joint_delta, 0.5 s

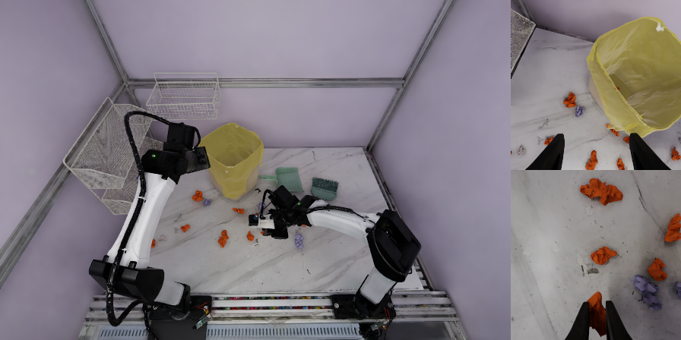R joints 45 99 65 -33 -20 -46, 237 15 83, 3 50 -86, 100 6 7, 14. L joints -12 85 101 -65 -9 -23, 376 251 331, 68 0 -74, 18 -97 16, 58. Camera -127 61 904, 63 -1 -78, -1 -100 0

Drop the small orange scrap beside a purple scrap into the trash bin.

R465459604489479590486 L514441344470382288501
